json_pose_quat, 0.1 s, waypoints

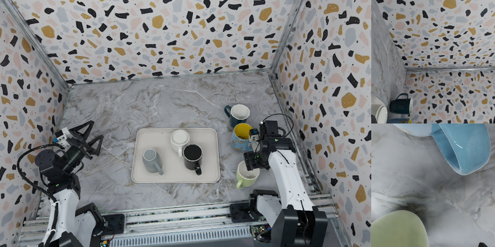R 165 -328 96, 20 -2 -98, 9 -99 4, 72. L 280 270 243, 84 -54 0, 0 0 100, 95. Camera -171 -40 943, 54 -2 -84, -8 -100 -2
{"right": {"position": [0.165, -0.328, 0.096], "rotation": [0.017, 0.994, 0.049, 0.099], "gripper": 0.072}, "left": {"position": [0.280, 0.270, 0.243], "rotation": [0.622, 0.620, 0.339, 0.337], "gripper": 0.095}}

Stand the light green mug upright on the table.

{"right": {"position": [0.161, -0.311, 0.131], "rotation": [0.016, 0.994, 0.046, 0.103]}, "left": {"position": [0.280, 0.269, 0.242], "rotation": [0.622, 0.623, 0.340, 0.329]}}
